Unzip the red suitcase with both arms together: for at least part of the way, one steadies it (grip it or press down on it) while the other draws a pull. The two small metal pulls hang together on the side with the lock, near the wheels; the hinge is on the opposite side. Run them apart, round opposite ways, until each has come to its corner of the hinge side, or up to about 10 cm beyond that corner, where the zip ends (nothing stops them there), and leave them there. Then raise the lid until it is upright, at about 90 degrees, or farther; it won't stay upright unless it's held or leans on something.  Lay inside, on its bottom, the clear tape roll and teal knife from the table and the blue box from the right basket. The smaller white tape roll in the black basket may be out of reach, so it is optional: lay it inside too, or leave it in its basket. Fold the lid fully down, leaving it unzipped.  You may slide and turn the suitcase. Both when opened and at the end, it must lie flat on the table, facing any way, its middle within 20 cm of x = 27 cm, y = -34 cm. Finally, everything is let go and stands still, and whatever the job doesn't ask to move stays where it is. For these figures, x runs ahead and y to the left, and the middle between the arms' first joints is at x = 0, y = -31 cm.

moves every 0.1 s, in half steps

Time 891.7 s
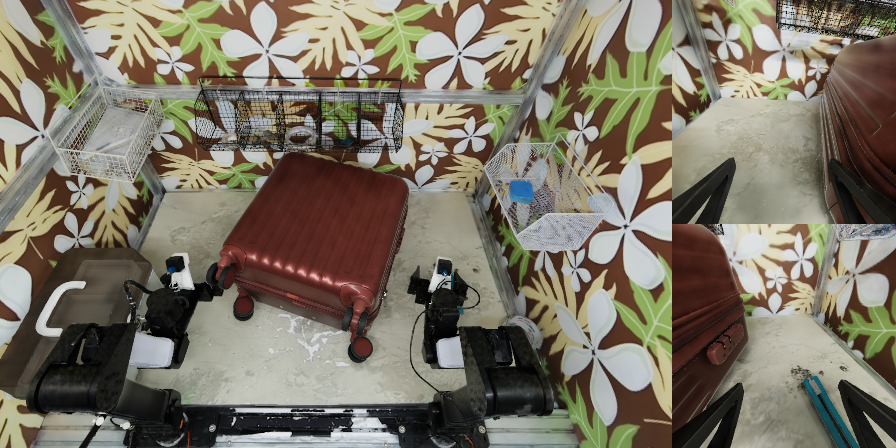C552 R570697369521523595598494480091 L411694367510512599599491491091

R483504494496484500492 L498496517490504502492
R467510486491468500492 L499490535479508503492
R459508478490460502484 L497464556478512505484
R458508473490458502487 L495446566479512506484
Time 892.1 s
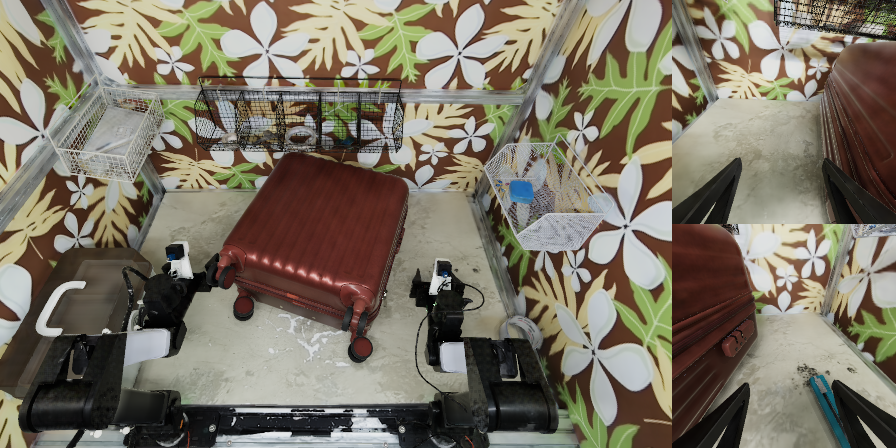C552 R568697368512525596599495489079 L411690372512516598599491490079

R462512477490464502493 L498472546479512506484
R461514475490462502487 L501480538476512504484
R460514472490460502492 L501472540475512506484
R462510473490464502493 L500456542482510505484
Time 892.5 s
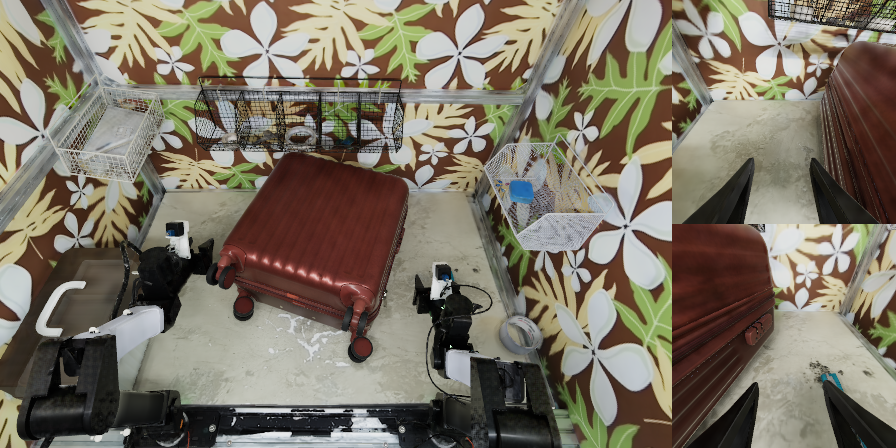C552 R564697365496528596600496505061 L410685380515526595599492486054

R458506468493458501489 L508442539481512507484
R455506460492452503492 L515450529472512507484
R459508456492450503495 L529442518471514508484
R456510454492450503500 L540436508476514508484
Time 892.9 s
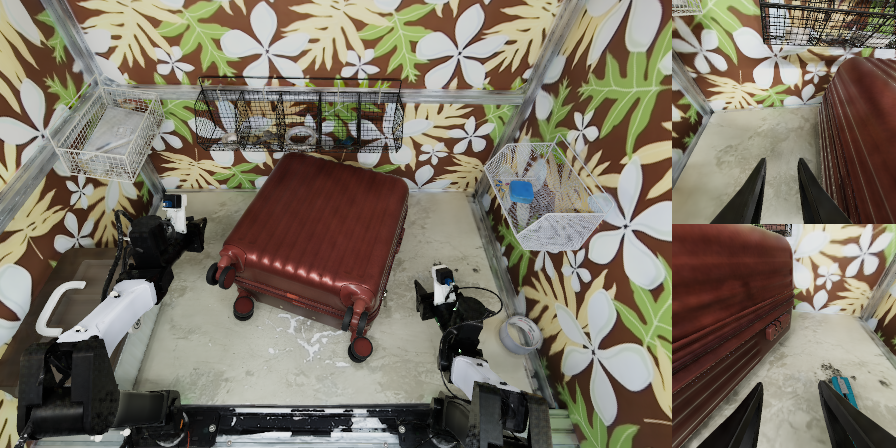C552 R561695362480528594597496522052 L410672387518532593598494483030

R455514460490454502500 L543458494477512507484
R455514460492456503500 L549466477477510507486
R459508460494456504500 L552460465476506508489
R467502466496460503500 L549452464480506508492
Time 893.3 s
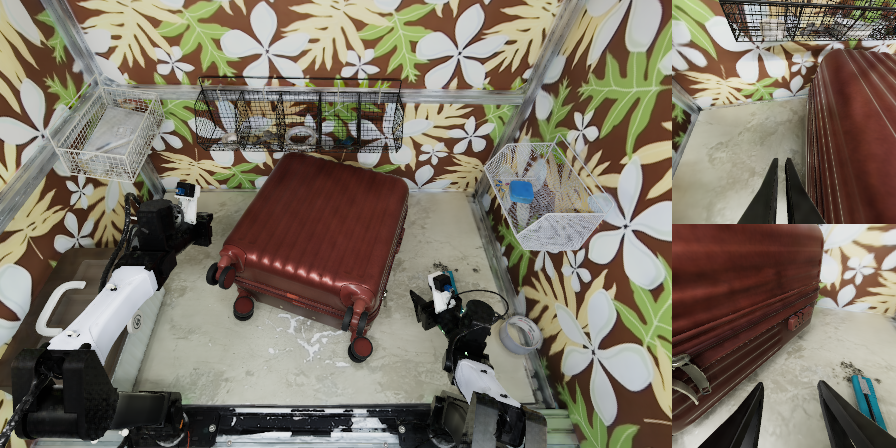C552 R556697356461531586591499542051 L420665385524545586597494476003

R466498468497460501500 L553442464485504508495
R466494470499458502500 L554448462485502508500
R469492472502462501500 L553458464485502508500
R472496471501462503500 L560462467486502506500
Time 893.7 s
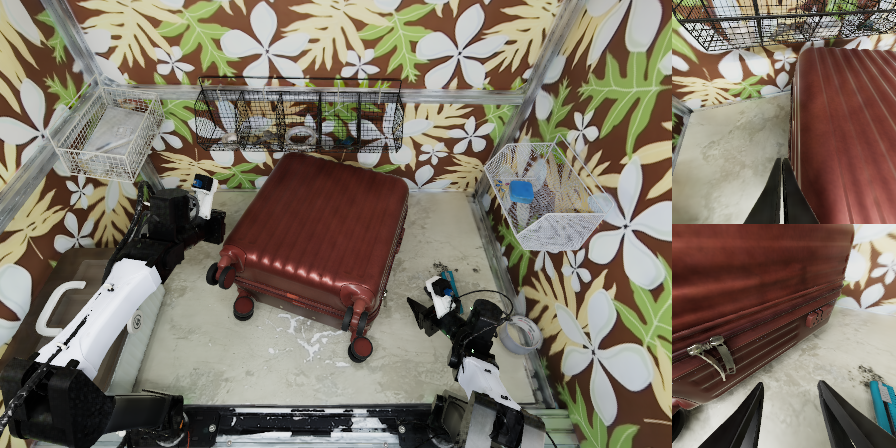C552 R553698353449532580584500554051 L430659381527551582596497471000

R470500470499464502500 L560466471488502506500
R473500474499464502500 L565468476489502504500
R477498478499468502500 L570480480490502502500
R482498482498470504500 L571494486488502503500
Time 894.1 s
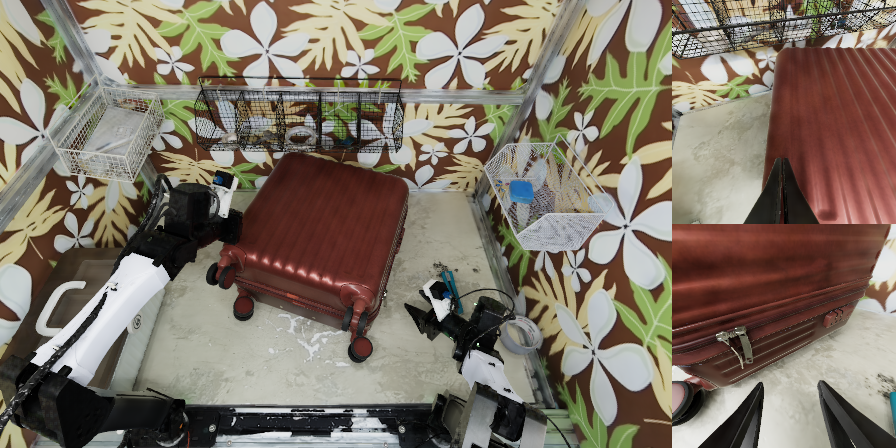C552 R550698350438533571575500566051 L442654377529555578594498466000

R485496486498474504500 L571498487488502503500
R486494489498478504500 L548496492493500501500
R487494489498484504500 L538492494496498500500
R489494490500490504500 L534492494496498500500
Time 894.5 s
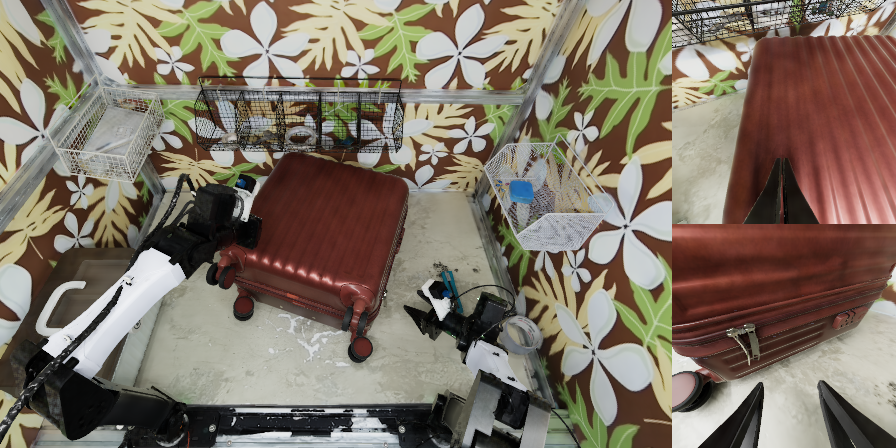C552 R549698349432534565569500572051 L453655374532561573592498462000

R491494491499494506500 L537490498
R494494495499494506500 L534490499497500501500
R494494495499496506500 L525490499
R495494496500496504500 L519486502498498499500
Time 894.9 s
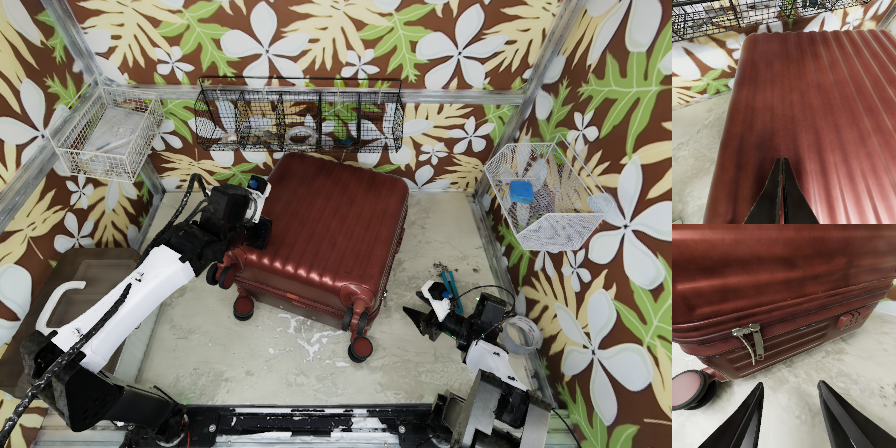C552 R548698348430533563568501574051 L458656373532563571592498460000

R498494499 L517486502
R500496500 L519486502
L519488502498498499500
L520488501
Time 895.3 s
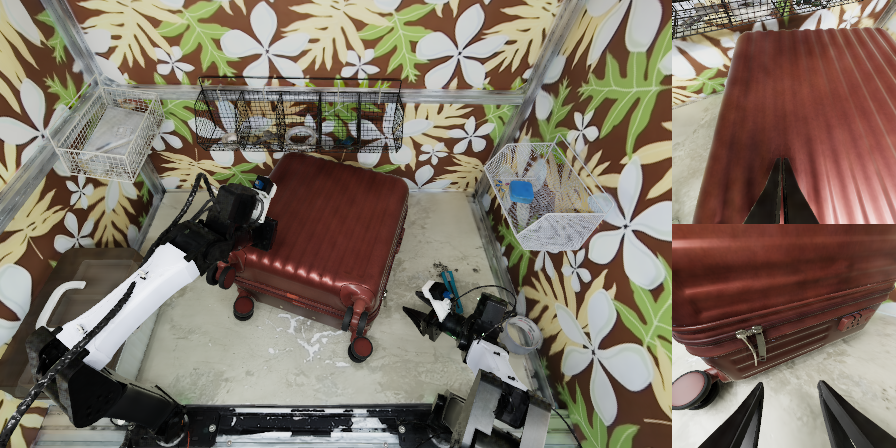C552 R548698348429532563567502574051 L461656373532564570592498460000

L513488504
L505488503
L502488505
L502486505
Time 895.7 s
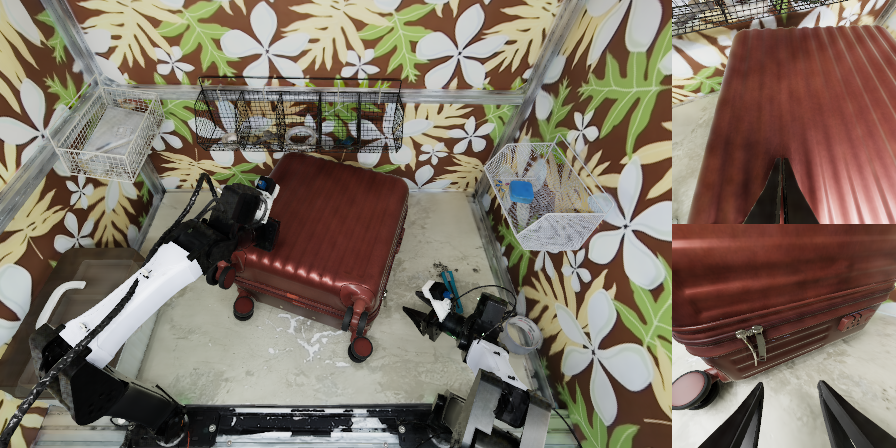C552 R548698348429532563567502574051 L462656372532565569591498460000

L502486505
L502484505
L502486505
L503492504
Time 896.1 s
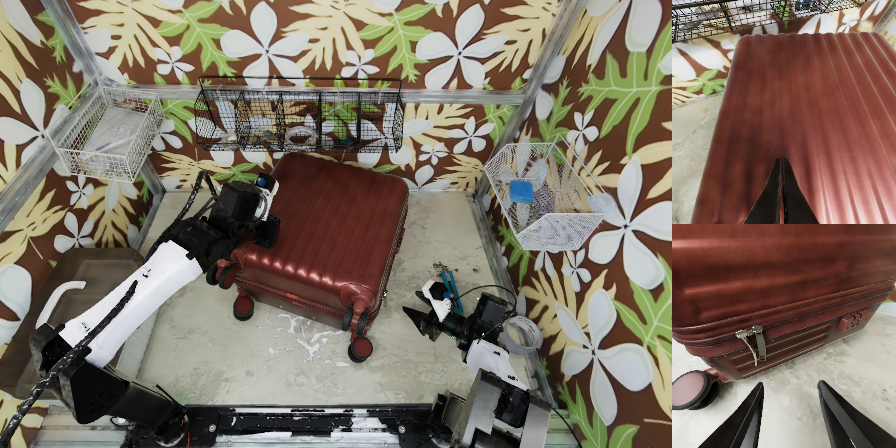C552 R548698348429532563567502574051 L462654373532564570592497461000

hold
hold
hold
hold
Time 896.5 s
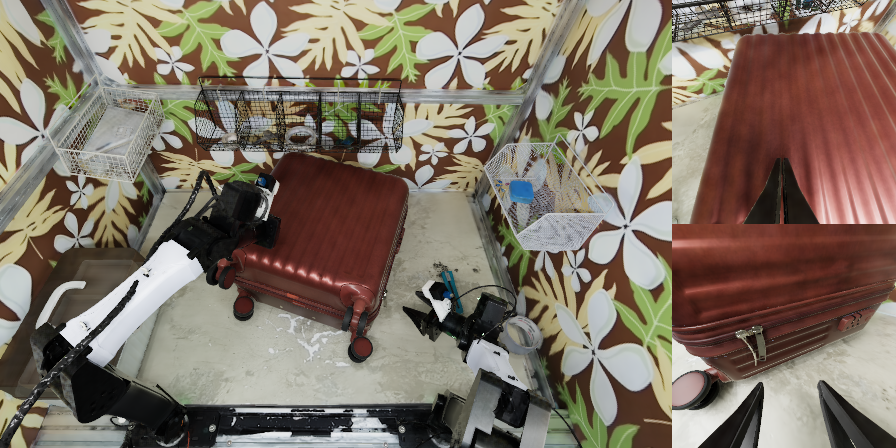C552 R548698348429532563567502574051 L463655373532564570592497461000

hold
R493496510500504500500 L500510500503502499500
R485492522501506498500 L502524501504502497500
R478494523 L500534500
R472498517 L497534496
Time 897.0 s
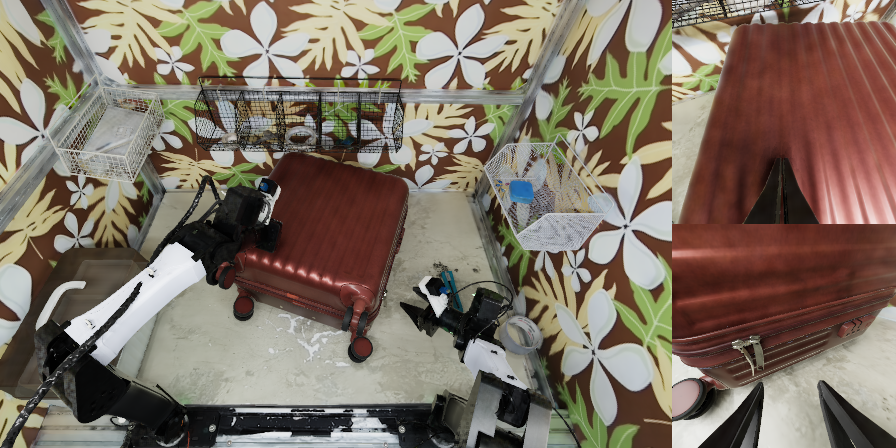C552 R546696350429532563567500575051 L463659373531565570592497461000

R476504513498506499500 L497520496505502498500
R479508512 L496518494503502499500
R480508513 L496518494
R480512513497506501500 L495518493
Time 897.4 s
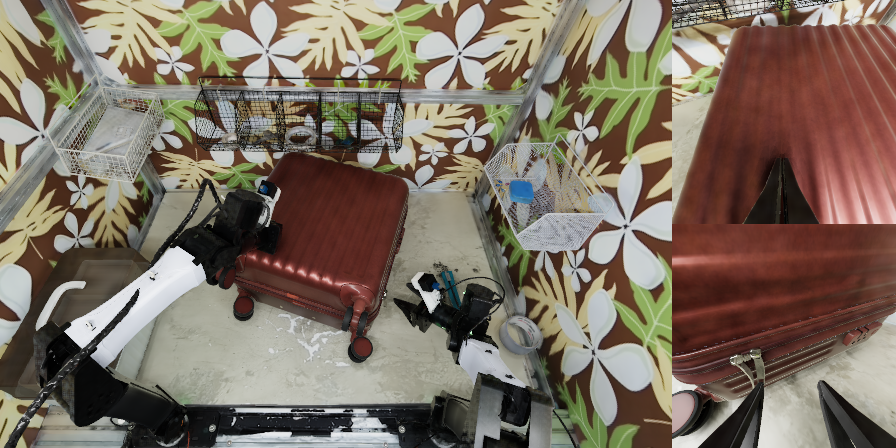C552 R542695353429532563567500575051 L463660374532562571592497461000

R479514507496504500500 L495518491
R476516504495502502500 L494518490
R476514499 L494518490
R480512495 L494518490
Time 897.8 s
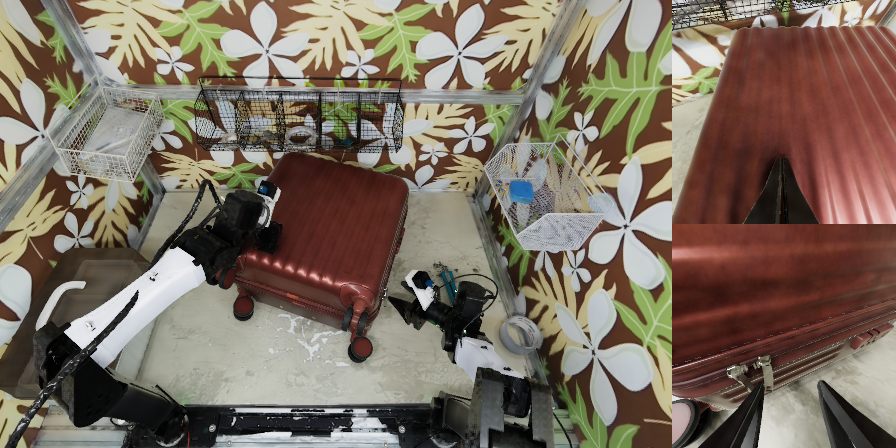C552 R539696354429532562566501575051 L463660374533562572592497461000

R491514482 L494518490
R488516465493504501500 L495518491
R483516452493504501500 L495518491494502504500
R482514449493504501500 L495518491494502504500
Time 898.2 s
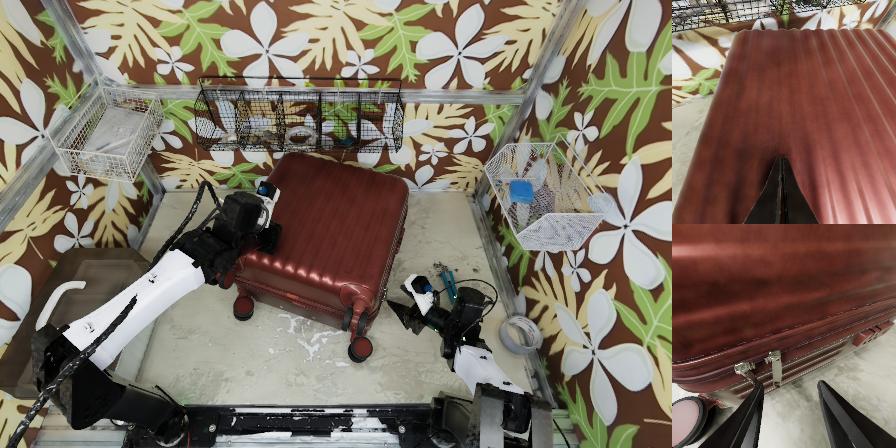C552 R538696350430532564568500574051 L463660373533561572592497461000

R479518448490500502500 L495516491494502504500
R478522449488496503500 L495516491494500504500
R480522455488494503500 L497516492494500504500
R482524460489494504500 L497516492494500504500
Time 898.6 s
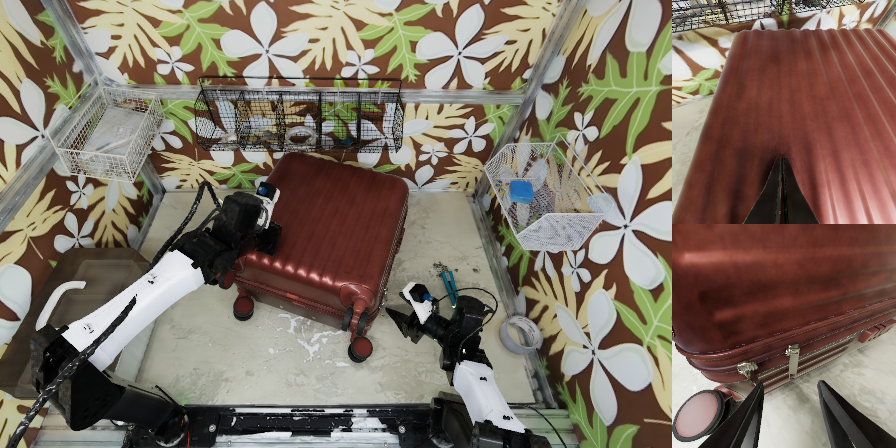C552 R537696346430532564568500574051 L463660373533560572592497461000

R488522465492496503500 L496516494494500504500
R494520471492496503500 L495514496494500504500
R501514474495498502500 L495514496494500504500
R507512477 L498514495494500504500
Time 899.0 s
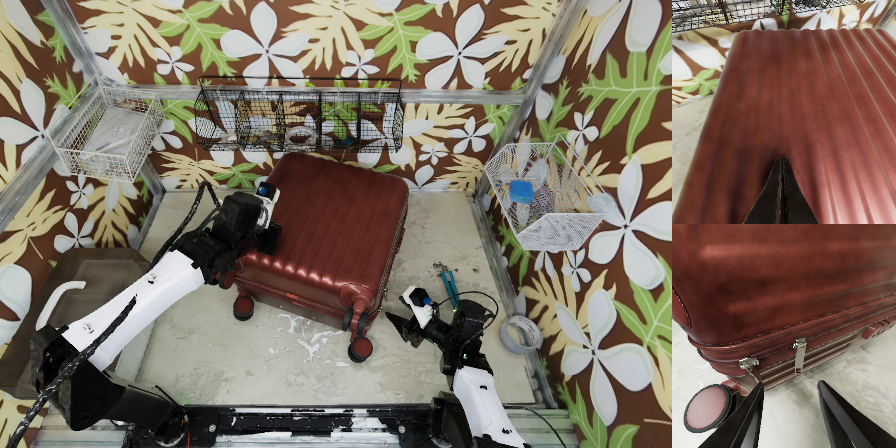C552 R537696343430533564568501574051 L463660373533560572592497461000

R505510480499498502500 L498512495495500502500
R502512483509492491492 L498512495495500502500
R495510487520486481492 L497512496
R494510488544476459484 L498512495
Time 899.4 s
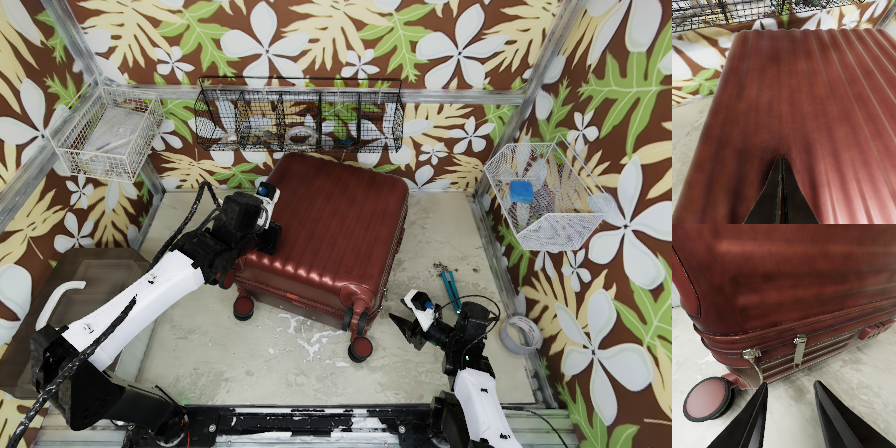C552 R538696342430533564565492575041 L463660373533560572592497461000

R494510490563470444484 L498512495
R495508491578464431484 L498512495
R495508491584460423484 L498512495
R495508491588458420484 L498512495
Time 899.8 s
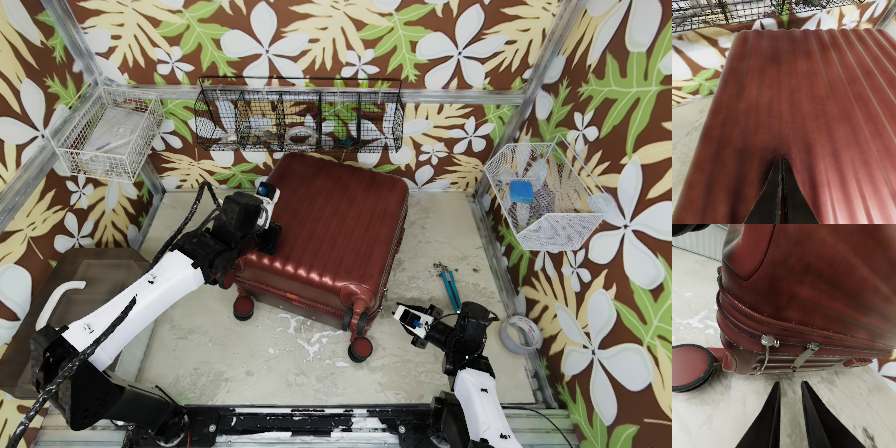C552 R538696342430532564543448574016 L463660373533560572592497461000

R495508491590458419488 L498512495
R495508491591458417491 L498512495
R495508491591458417494 L498512495
R495508491566470441500 L498512495
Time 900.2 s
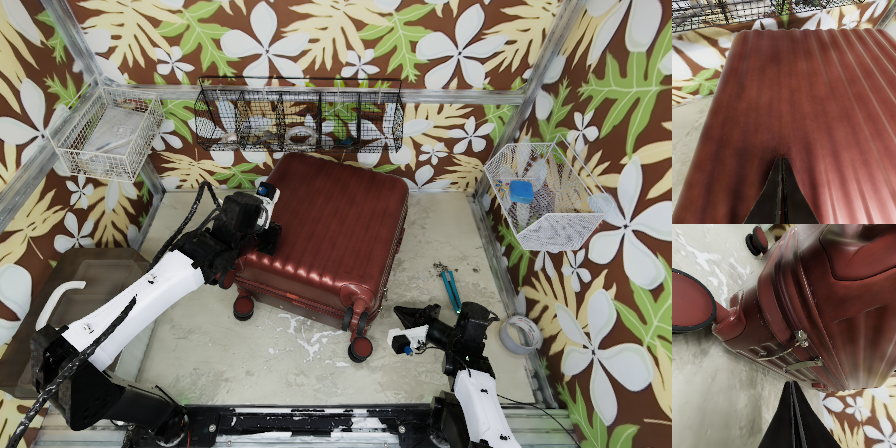C552 R537695341430532564503412547000 L463660373533560572592497461000

R495510491540480464500 L498512495
R495510491519490483500 L498512495
R495510491509494491500 L498512495
R495510491 L498512495
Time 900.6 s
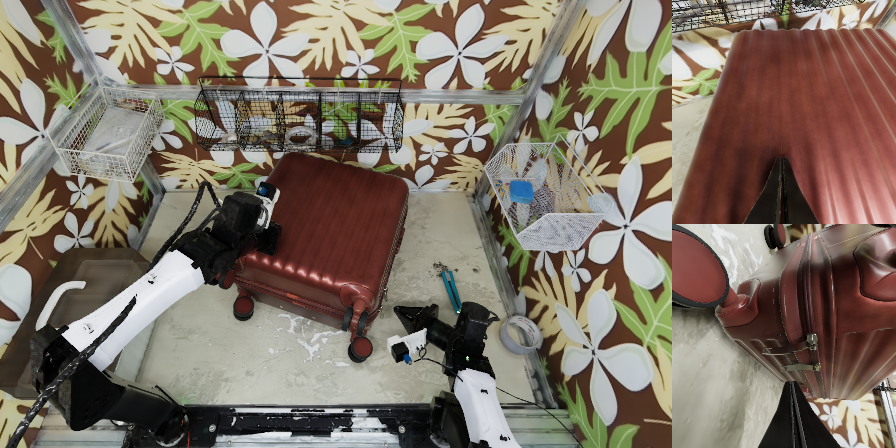C552 R537695341430532564490407535000 L463660373533560572592497461000

R495510491 L498512495
R497510492 L498512495
R498508495 L498512495
R497504496 L498512495
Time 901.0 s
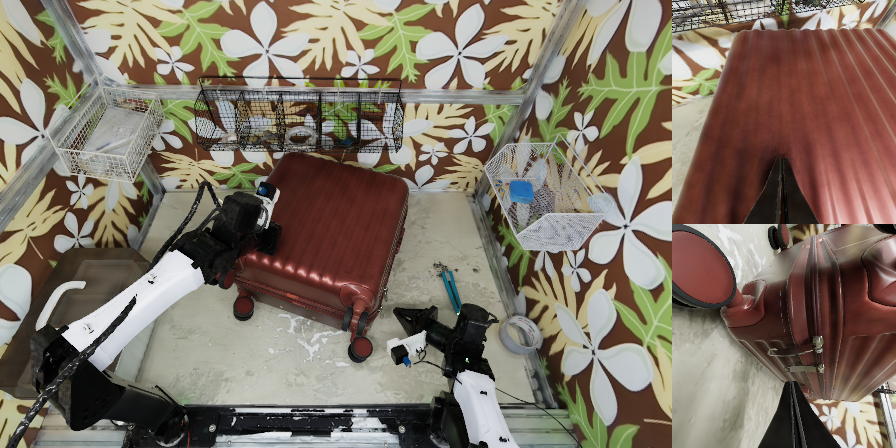C552 R536697340430532564488407534000 L463660373533560572592497461000

L498512495
L498512495
L497512496
L497512496
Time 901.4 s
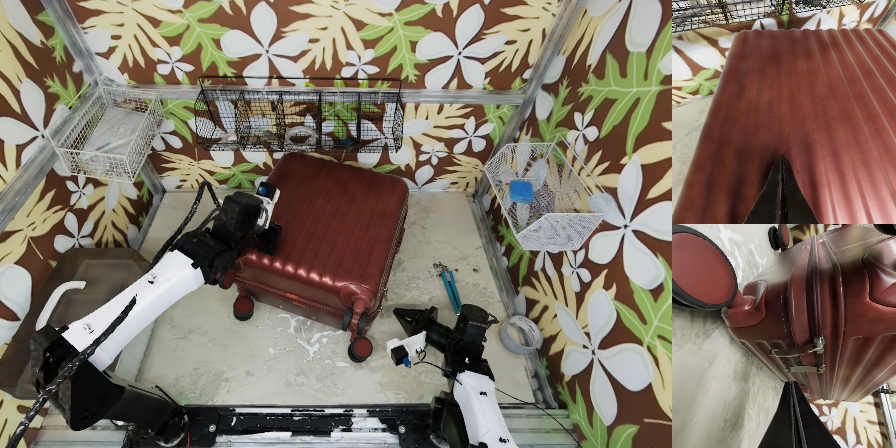C552 R536697340430532564488407534000 L463660373533560572592497461000

L498512495
R504504500494506499506 L498512495
R510510498487512498500 L498512495
R512512499486524491500 L498512495
R514514502485532484500 L498512495
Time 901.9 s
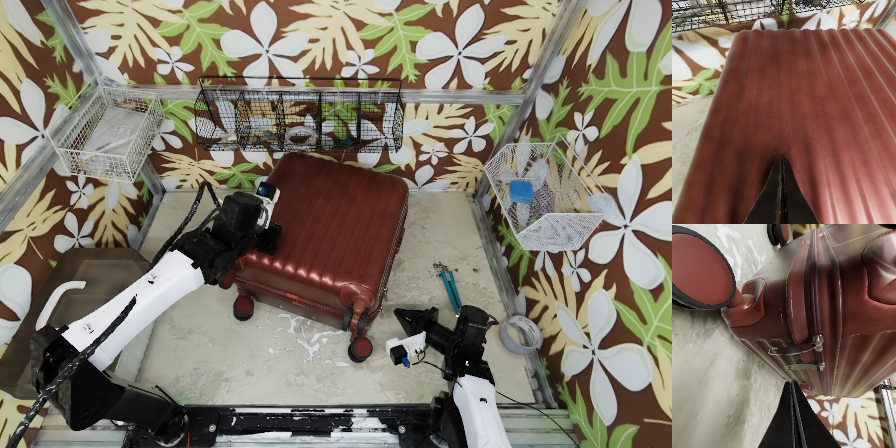C552 R537696339433534567488407535000 L463660373533560572592497461000

R509514504488534483500 L498512495
R508518506485534484500 L498512495
R510522507485536484500 L498512495
R510518507489536486500 L498512495
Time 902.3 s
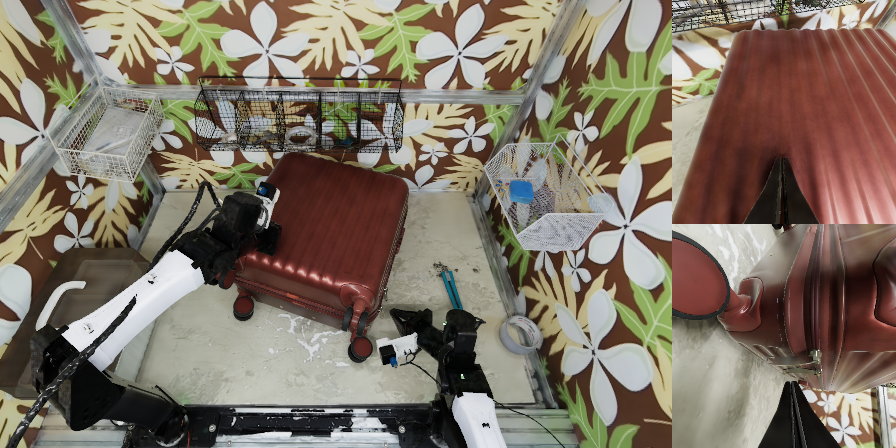C552 R534695339442539572485408537000 L463660373533560572592497461000

R511510510494534486500 L498512495
R511508510496534489500 L498512495
R511508510498534490500 L498512495
R508504511500534491500 L498512495
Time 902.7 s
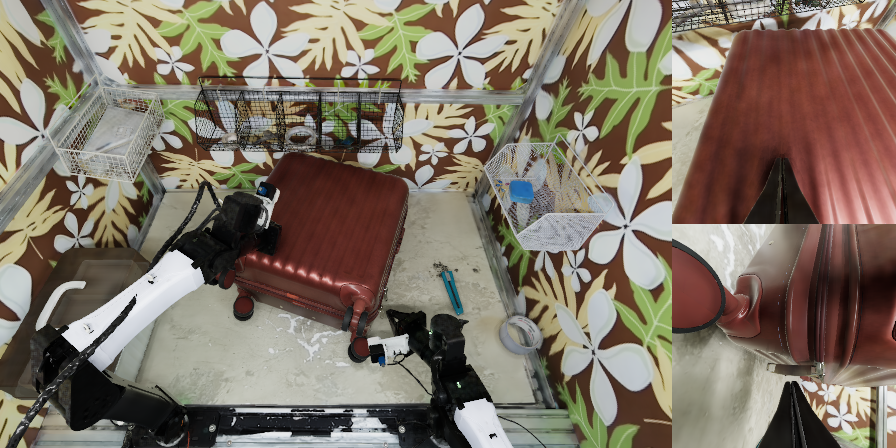C552 R532696339452542577485410540000 L463660373533560572592497461000

R505504504499530493500 L498512495
R502502501500528496500 L498512495
R505498498501530498500 L498512495
R508494497502530501500 L498512495
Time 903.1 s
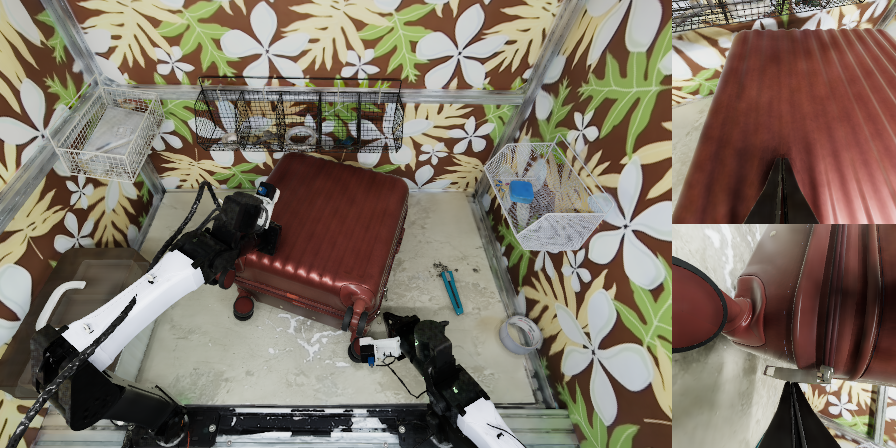C552 R530697337461545580486411543000 L463660373533560572592497461000

R508490497504532502500 L497512496
R508486497507532503500 L497512496
R507484499509532504500 L498512495
R506482501513532506500 L498512495
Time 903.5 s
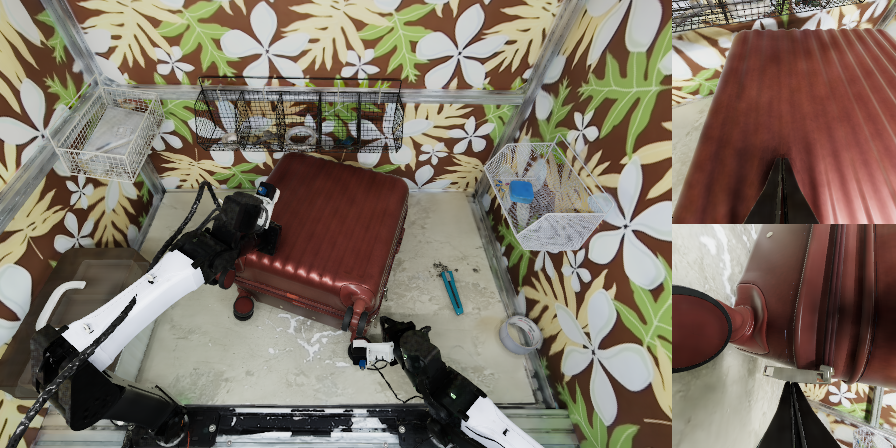C552 R528697335467544583490410543000 L463660373533560572592497461000

R507480503514532509500 L498512495
R505478503515532510500 L498512495
R503476504519532511500 L498512495
R497474501521532512500 L498512495
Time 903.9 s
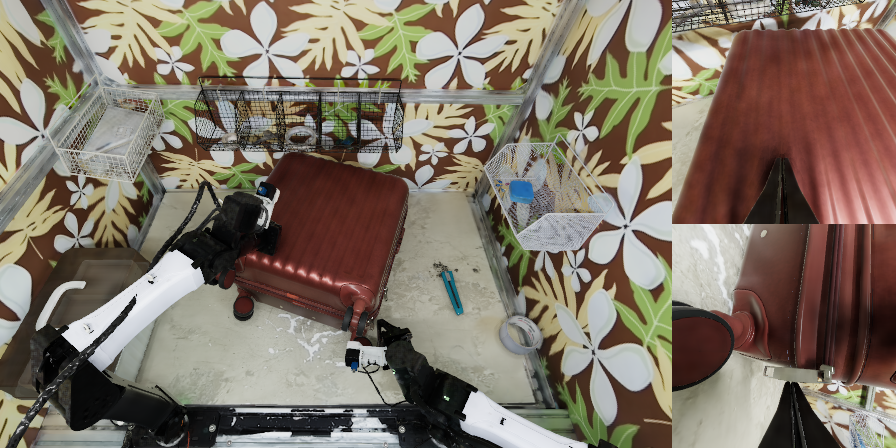C552 R526697333475541588494409541000 L463660373533560572592497461000

R496472503524532514500 L498512495
R495468502526532515500 L498512495
R496470503528532516500 L498512495
R493470501529530514500 L498512495
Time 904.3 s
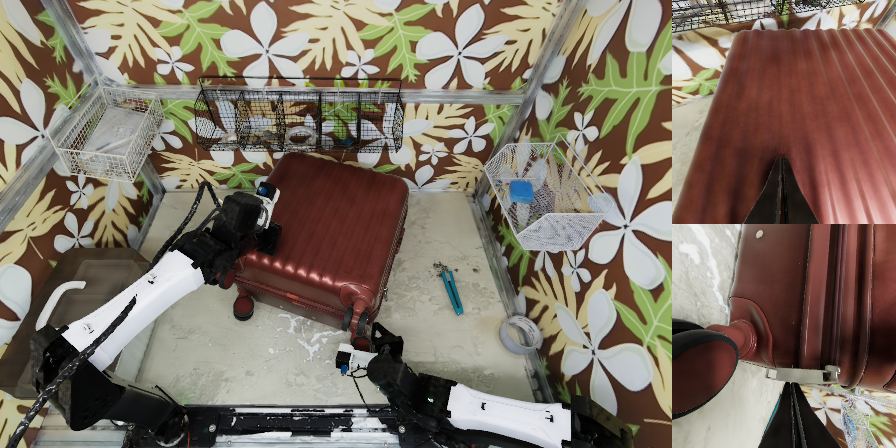C552 R524698332483534592497406534000 L463660373533560572592497461000

R494474499527530513500 L498512495
R492476498525530512500 L498512495
R486474498522530515500 L498512495
R479468498521530517500 L498512495
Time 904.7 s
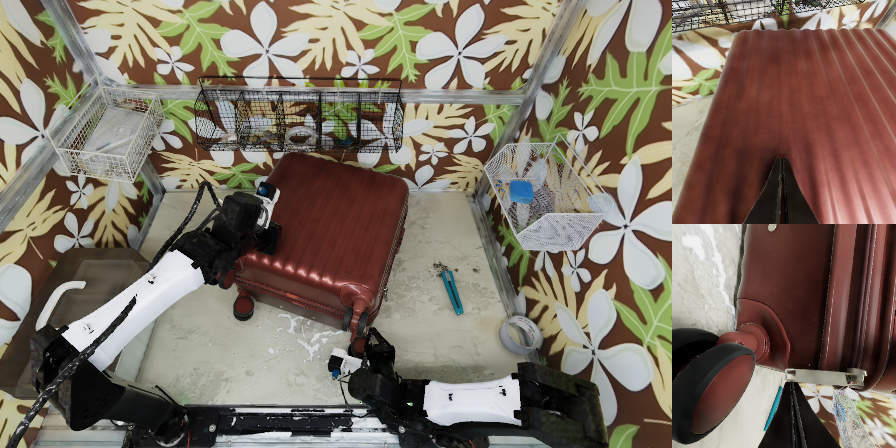C552 R522701330491529595494404529000 L463660373533560572592497461000

R463460502520528519500 L498512495
R456460503519524520500 L498512495
R451464510515522516500 L498512495
R455468511514518513500 L498512495
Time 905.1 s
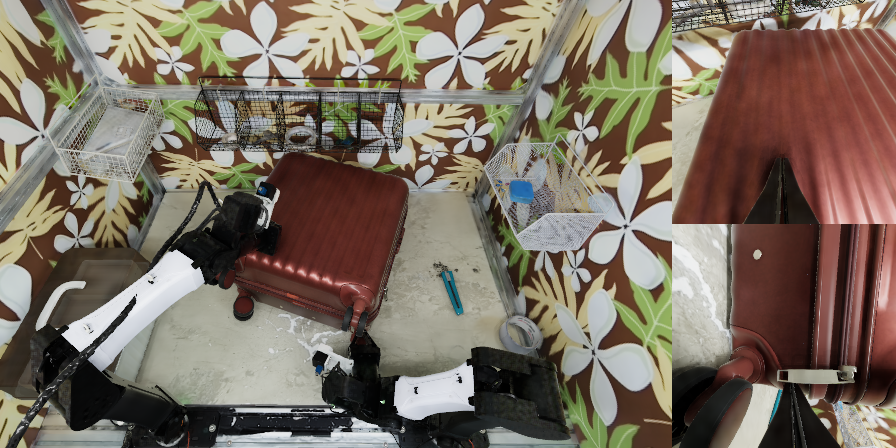C552 R515700330498525597500403525000 L463660373533560572592497461000

R461470512513516511500 L498512495
R468474511512514508500 L498512495
R473474509510512507500 L498512495
R472472511509510509500 L498512495
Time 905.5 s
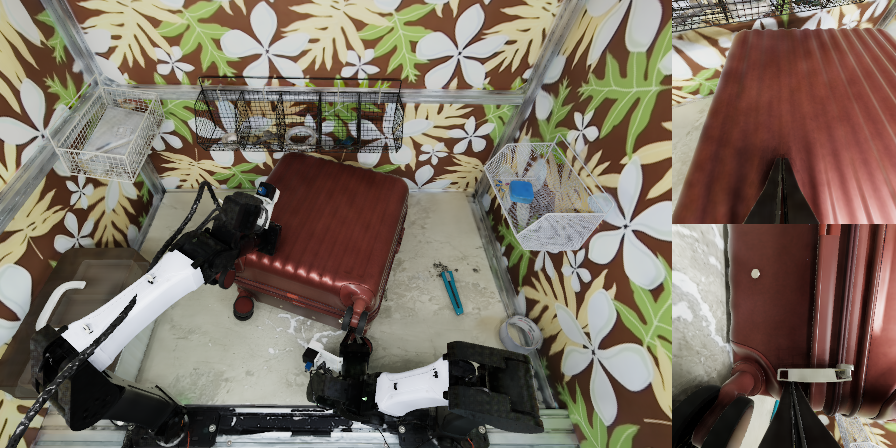C552 R510700331503525597501403525000 L463660373533561572592497461000

R472472511508508511500 L500512496
R470472512508508511500 L500512496
R472474513509508509500 L499512497
R476478513508508506500 L499512497
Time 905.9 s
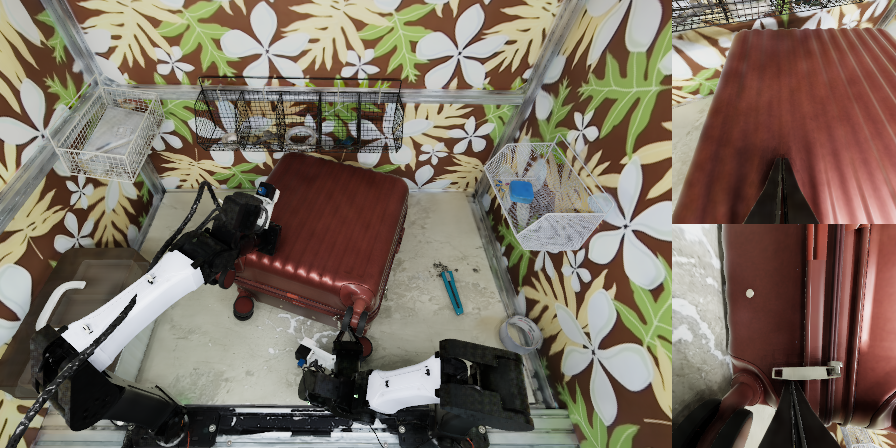C552 R506699332503524597504403524000 L463660373533561572592497461000

R481482511507508503500 L499512497
R489482510508506502500 L500512496
R492482507508506502500 L500512496
R497482507508506502500 L500512496
